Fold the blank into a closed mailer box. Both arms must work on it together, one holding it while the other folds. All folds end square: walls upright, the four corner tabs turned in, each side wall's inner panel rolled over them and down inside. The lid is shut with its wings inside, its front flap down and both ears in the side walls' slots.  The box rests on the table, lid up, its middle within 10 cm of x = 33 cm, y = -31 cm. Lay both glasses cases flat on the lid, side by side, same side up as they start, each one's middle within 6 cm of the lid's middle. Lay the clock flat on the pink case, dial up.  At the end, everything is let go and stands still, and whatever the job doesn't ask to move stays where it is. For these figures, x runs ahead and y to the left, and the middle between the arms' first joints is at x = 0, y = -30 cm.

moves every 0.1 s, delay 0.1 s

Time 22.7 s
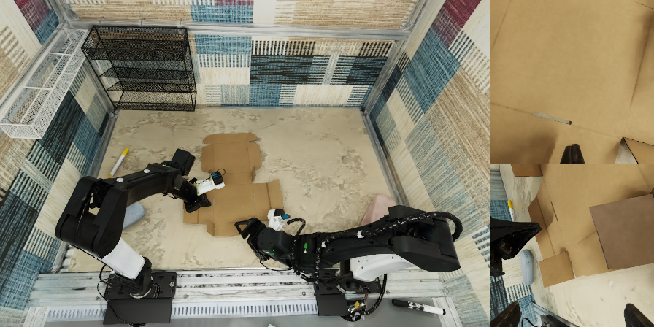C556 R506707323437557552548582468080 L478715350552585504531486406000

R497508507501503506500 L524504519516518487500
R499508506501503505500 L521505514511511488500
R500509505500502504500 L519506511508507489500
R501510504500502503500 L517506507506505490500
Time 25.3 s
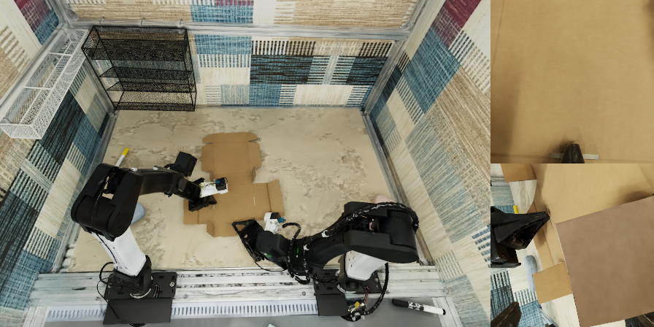C556 R503714326434551555539586468080 L482721355559580507511500401000

L509502499500502495500
R499501505499500498500 L509504499500502495500
R498501509499499497500 L508505498500502495500
R497501513499499497500 L508504498500502495500
R496502513500498497500 L508505498500502495500
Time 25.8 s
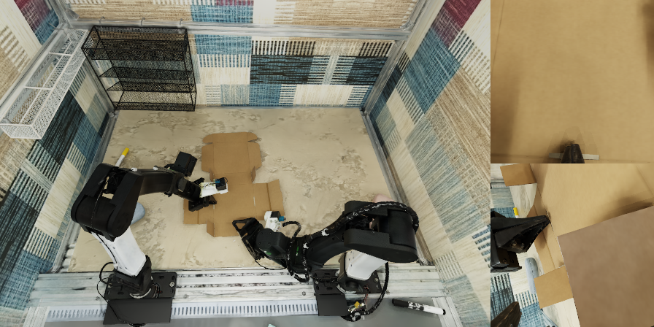C556 R503714327434551555539586466080 L482721355559580507511500401000

R496502513501498497500 L508505498500502495500
R496501516501498497500 L507505497500502496500
R497501514499498494492 L507505496499502496500
R497500510496498491492 L507505496499502496500
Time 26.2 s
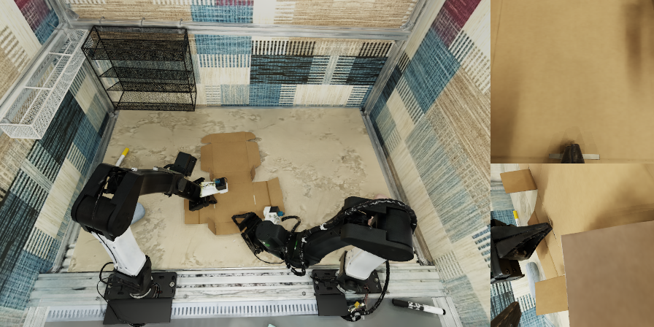C556 R503714332435552555539585465079 L482721355560579508511501401000

R497499504493498487481 L505505496498502497500
R498496501491497486485 L505505496498501497500
R501495500490498484477 L504505496
R505498500488498483484 L504505496
